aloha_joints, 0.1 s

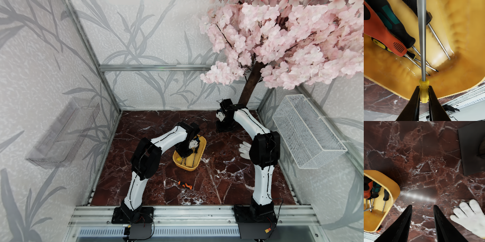R joints 13 123 111 -67 -5 3, 445 -190 122, 15 13 -98, 20 -98 -10, 39. L joints -41 121 100 -73 -1 14, 296 56 79, -7 7 -100, -81 -58 1, 16. Camera -115 59 900, 64 0 -77, 0 -100 0
[-0.707, 2.116, 1.738, -1.280, -0.018, 0.242, 0.17, 0.225, 2.150, 1.934, -1.175, -0.089, 0.044, 0.42]

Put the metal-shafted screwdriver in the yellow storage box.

[-0.717, 2.129, 1.698, -1.197, -0.008, 0.215, 0.00, 0.225, 2.150, 1.934, -1.175, -0.089, 0.044, 0.42]
